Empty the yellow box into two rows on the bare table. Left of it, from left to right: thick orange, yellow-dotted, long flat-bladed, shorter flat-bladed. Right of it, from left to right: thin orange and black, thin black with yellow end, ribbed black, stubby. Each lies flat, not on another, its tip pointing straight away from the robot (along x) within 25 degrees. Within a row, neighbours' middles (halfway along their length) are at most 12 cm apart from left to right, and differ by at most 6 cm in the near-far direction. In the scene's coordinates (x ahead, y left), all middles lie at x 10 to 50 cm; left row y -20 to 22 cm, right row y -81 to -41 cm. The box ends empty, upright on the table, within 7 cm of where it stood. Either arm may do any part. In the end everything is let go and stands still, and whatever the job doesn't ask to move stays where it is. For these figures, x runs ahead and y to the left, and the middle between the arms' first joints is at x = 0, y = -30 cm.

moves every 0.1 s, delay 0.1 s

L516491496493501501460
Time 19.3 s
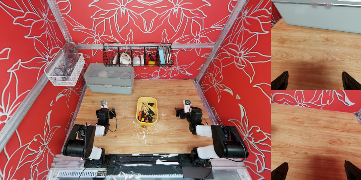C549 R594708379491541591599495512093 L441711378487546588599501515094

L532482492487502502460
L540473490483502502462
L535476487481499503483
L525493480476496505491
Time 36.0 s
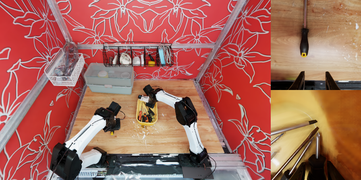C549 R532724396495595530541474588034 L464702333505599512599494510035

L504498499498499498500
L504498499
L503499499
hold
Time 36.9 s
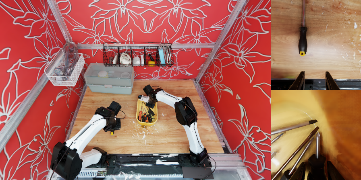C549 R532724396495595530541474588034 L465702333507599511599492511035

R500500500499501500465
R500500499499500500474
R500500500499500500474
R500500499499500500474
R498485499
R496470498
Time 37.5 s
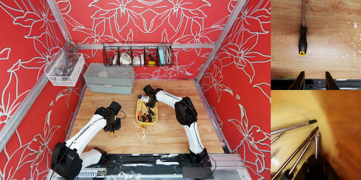C549 R532724396496595529541475588027 L465702333507599511599492511035

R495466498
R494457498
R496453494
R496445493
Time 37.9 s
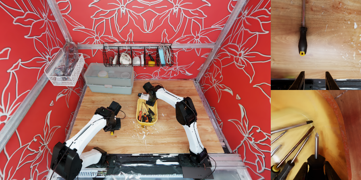C549 R532716396497596528540476588027 L465702333507599511599492511035

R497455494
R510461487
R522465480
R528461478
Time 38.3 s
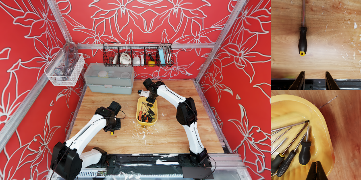C549 R532708395497596527541476588000 L465702333507599511599492511035

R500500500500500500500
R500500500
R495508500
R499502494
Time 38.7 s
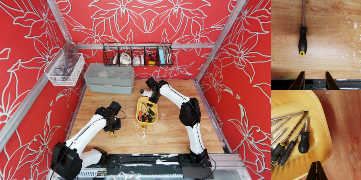C549 R537706394499597525542477588000 L465702333507599511599492511035

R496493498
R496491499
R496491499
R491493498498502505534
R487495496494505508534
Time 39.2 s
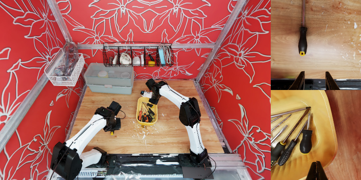C549 R537707393499597524542479588005 L465702333507599511599492511035

R484498496491507511523
R485506496488509512500
R488517494487509511500
R491521495487509510500
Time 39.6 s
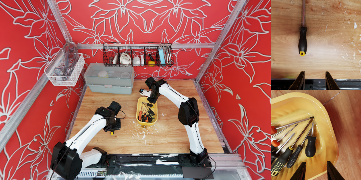C549 R532706393491598519547488587033 L465702333507599511599492511035

R494524498490507507500
R494524500494505505500
R494523502497503503500
R495518502498503502500
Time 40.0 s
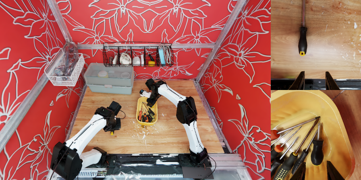C549 R531712391486598511552498585033 L465702333507599511599492511035

R495518503499502502500
R495518502
R496518502
R496517502
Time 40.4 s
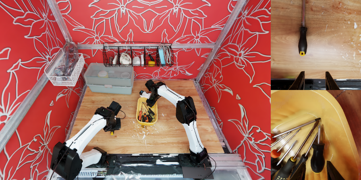C549 R531716392486598511553498585033 L465702333507599511599492511035

R496517502
R496515500
R496513501
R495512503
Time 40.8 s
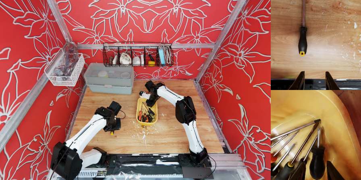C549 R530718393485598511553498585033 L465702333507599511599492511035

R496510503
R496508503
R496503503
R495500503
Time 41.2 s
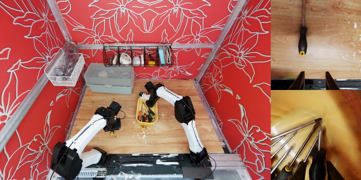C549 R530721392486599510553499585033 L465702333507599511599492511035

R495500503
R495500504
R496501504
R497501502
R499502500
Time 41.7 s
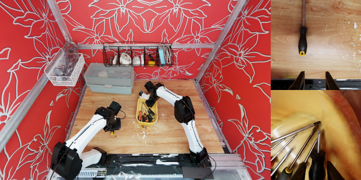C549 R529721393485598510554500584033 L465702333507599511599492511035

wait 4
R503503500498500499500
R505505500498501498500
R505505500497501498500
R504504499
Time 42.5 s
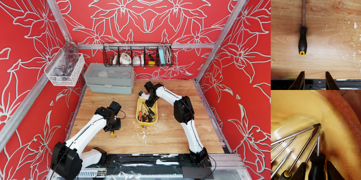C549 R529722394485598510554500584033 L465702333507599511599492511035

R504502500
R504501499
R504500499
R504500499
R504500499
R504500499
R504500499
R504500499
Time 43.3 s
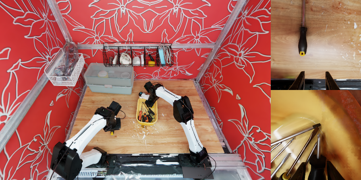C549 R529723394485598509555501584033 L465702333507599511599492511035

R503500499
hold
hold
hold
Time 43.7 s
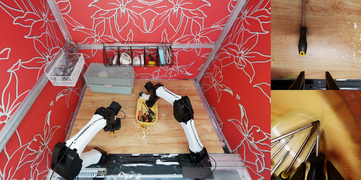C549 R530723393486599508555501583033 L465702333507599511599492511035

hold
R499500501501500500466
R499499501501500500466
R499499501501500500474
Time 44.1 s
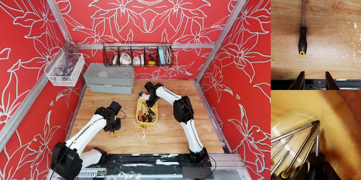C549 R530723393486599508555501583026 L465702333507599511599492511035

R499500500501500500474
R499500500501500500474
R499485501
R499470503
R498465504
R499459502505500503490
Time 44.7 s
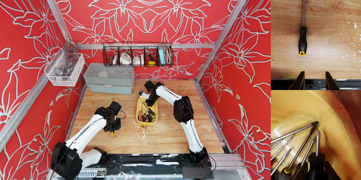C549 R529719395485598509555501583026 L465702333507599511599492511035

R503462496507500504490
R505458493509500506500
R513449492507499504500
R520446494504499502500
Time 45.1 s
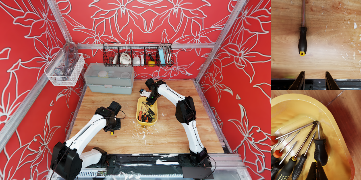C549 R530711393484598512555499583000 L465702333507599511599492511035

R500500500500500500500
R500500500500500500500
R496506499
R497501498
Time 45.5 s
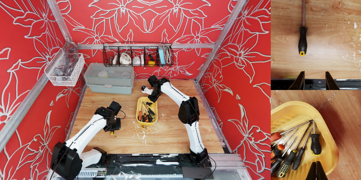C549 R533705394482597515556498582000 L465702333507599511599492511035

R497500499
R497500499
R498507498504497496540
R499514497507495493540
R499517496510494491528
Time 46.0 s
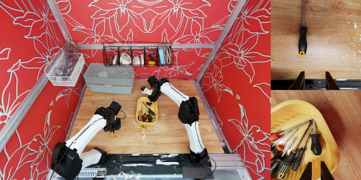C549 R533707393484598515556497583026 L465702333507599511599492511035

R499504500510494494500
R498491507513495497500
R498484511514495498500
R500487508513495497500
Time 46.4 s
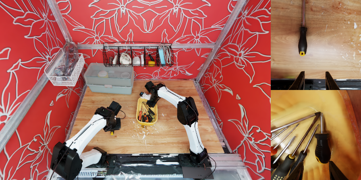C549 R533716391491598516552490585041 L465702333507599511599492511035

R499491505512495496500
R499494504511495496500
R499493504510495496500
R499489505510495498500
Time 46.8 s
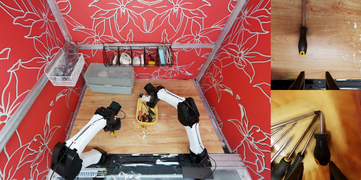C549 R533718391496597522548482586041 L465702333507599511599492511035

R498486505508496499500
R498486504506497500500
R497486504505498500500
R498486503505498501500
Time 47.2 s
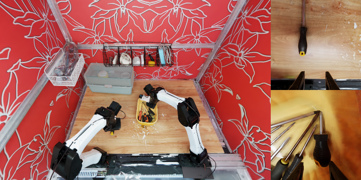C549 R533718391497597526546479586041 L465702333507599511599492511035

R498486503505498501500
R498487503504498501500
R498490502503499501500
R499496501
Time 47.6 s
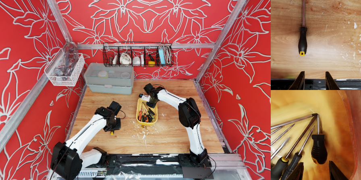C549 R533716392496596529545476586041 L465702333507599511599492511035

hold
hold
hold
R504507501503498497500
R507513503505496496500
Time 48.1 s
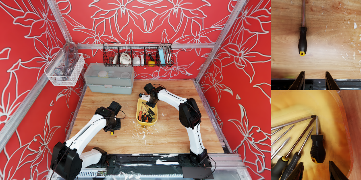C549 R533715392496595530545475586041 L465702333507599511599492511035

R507513503505496496500
R503511507504497498500
R499506510504498499500
R498507510503499500500
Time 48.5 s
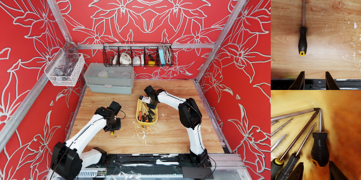C549 R535719392498594533541471586041 L465702333507599511599492511035

R500510507
R501513505
R502517505
R502520504
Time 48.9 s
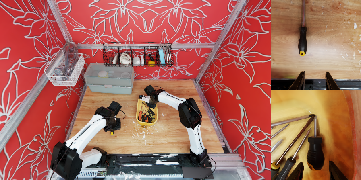C549 R533718394497593536540468586041 L465702333507599511599492511035

R503521503
R504521502497501498500
R505520501497501498500
R504519500497501498500
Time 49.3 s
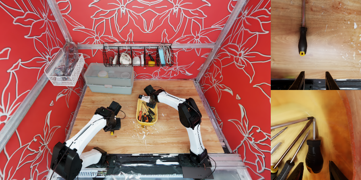C549 R533719395496593537540467586041 L465702333507599511599492511035

R504519500497501498500
R505519499496501498500
R504517499497501498500
R504511499
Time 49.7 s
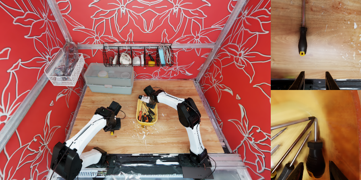C549 R533721395497593536540468586041 L465702333507599511599492511035

R503504500
R501500501
R501499501
hold
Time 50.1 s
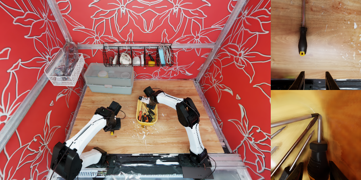C549 R533724395498594535540469586041 L465702333507599511599492511035

hold
hold
R501499500500500500460
R501499500499500500460
R501499500499500500468
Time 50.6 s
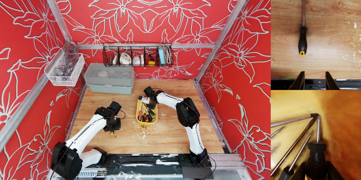C549 R534724395498594535540469586033 L465702333507599511599492511035

R500499500499500500468
R500499500499500500468
hold
hold
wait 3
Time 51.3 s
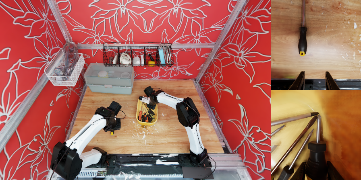C549 R534723395498594534540469586033 L465702333507599511599492511035

hold
hold
R497485499 L500500500500500500507
R494470498 L500500500500500500507
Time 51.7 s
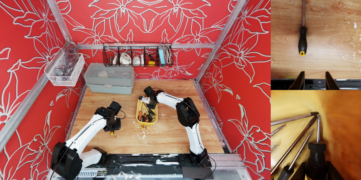C549 R534723395499594534540469587033 L465702333507599511599492511037

R493466498
R494458496
R497454492
R497446490
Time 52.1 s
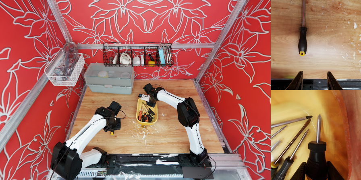C549 R533716395499594533540470587033 L465702333507599511599492511042

R496452491
R508456485
R520461478
R528464474
